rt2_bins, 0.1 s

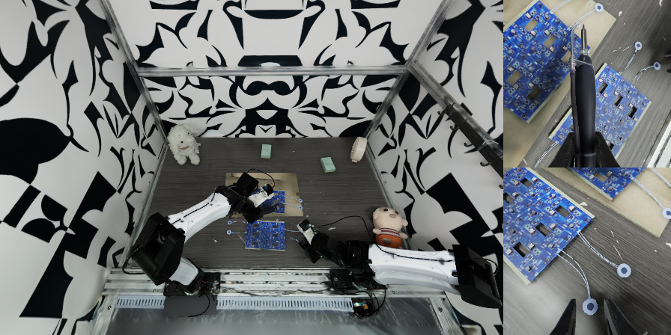R 135 -123 43, 52 39 -76, 60 -80 0, 28. L 229 54 107, 11 -48 -87, -83 -53 19, 17. Camera -131 93 900, 60 -2 -80, -3 -100 0

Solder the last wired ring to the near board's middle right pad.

0 130 123 131 127 130 131 173 140 128 127 125 125 121 255
